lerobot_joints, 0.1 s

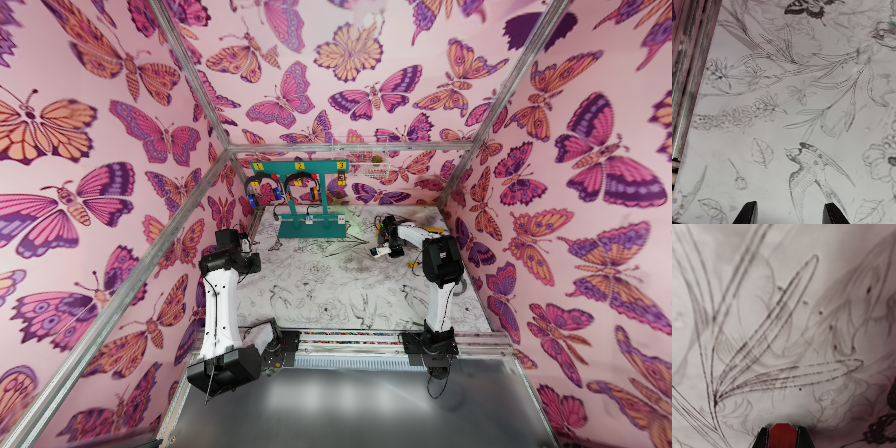R joints 15 121 86 -57 9 -84, 381 -229 14, 3 -13 -99, 99 15 1, 13. L joints 19 62 69 -73 1 4, 218 377 216, 40 11 -91, 26 -97 0, 33. Camera -107 35 872, 63 3 -78, 2 -100 -2
{"right_j1.pos": 14.6, "right_j2.pos": 120.8, "right_j3.pos": 86.4, "right_j4.pos": -56.5, "right_j5.pos": 8.6, "right_j6.pos": -84.1, "right_grip.pos": 14, "left_j1.pos": 19.0, "left_j2.pos": 61.7, "left_j3.pos": 68.5, "left_j4.pos": -72.9, "left_j5.pos": 1.0, "left_j6.pos": 4.4, "left_grip.pos": 36}

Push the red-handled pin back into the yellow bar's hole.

{"right_j1.pos": 15.5, "right_j2.pos": 118.4, "right_j3.pos": 86.6, "right_j4.pos": -57.4, "right_j5.pos": 9.5, "right_j6.pos": -83.8, "right_grip.pos": 0, "left_j1.pos": 19.0, "left_j2.pos": 61.7, "left_j3.pos": 68.5, "left_j4.pos": -72.9, "left_j5.pos": 1.0, "left_j6.pos": 4.4, "left_grip.pos": 38}
